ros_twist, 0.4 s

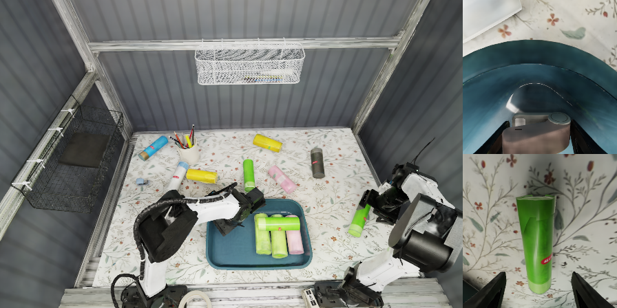R 245 -441 79, 8 11 -99, -60 -79 -14, 72. L 252 74 26, 27 21 -94, 64 -77 1, 62. Camera -123 50 893, 63 0 -78, -2 -100 -2

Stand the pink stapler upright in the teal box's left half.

right_twist: {linear: {x: -0.002, y: 0.002, z: -0.002}, angular: {x: 0.01, y: 0.00, z: 0.00}}
right_gripper: {position: 0.072}
left_twist: {linear: {x: 0.000, y: 0.000, z: 0.000}, angular: {x: 0.00, y: 0.00, z: 0.00}}
left_gripper: {position: 0.053}
